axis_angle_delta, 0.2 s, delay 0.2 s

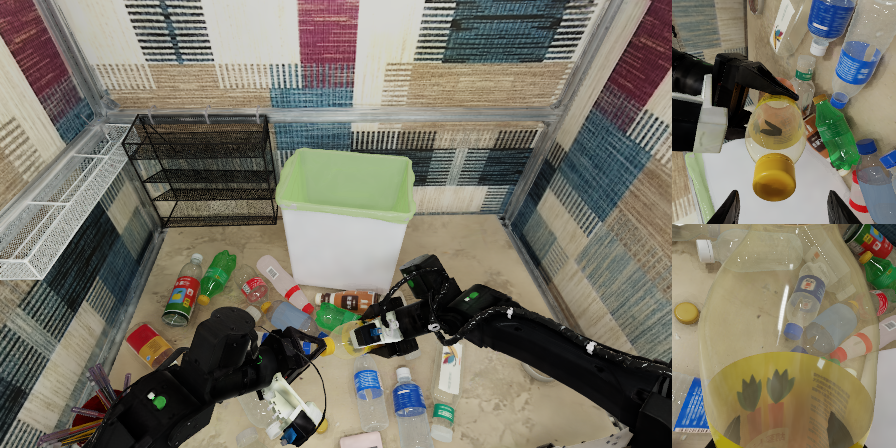R 254 -23 166, 11 72 -69, 88 24 40, 53. L 190 84 237, 41 -74 -53, -14 52 -84, 52. Camera -64 62 804, 70 -5 -71, -5 -100 1

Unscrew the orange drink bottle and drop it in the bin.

right gripper: 1.3
left position: 1.2 -1.2 -0.4; rotation: -0.21 -0.67 0.71 1.5; gripper: 5.4
